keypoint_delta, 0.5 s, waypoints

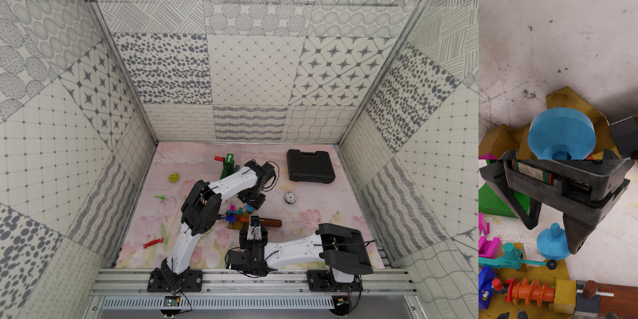R 67 793 296, 1 41 91, 100 0 -1, 57. L 63 813 402, -3 100 -3, 81 0 -58, 59. Camera 888, 1 77 64, 100 -2 0

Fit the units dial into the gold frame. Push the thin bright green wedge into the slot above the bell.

R513492515499524490511527484 L396401471508499541506500467
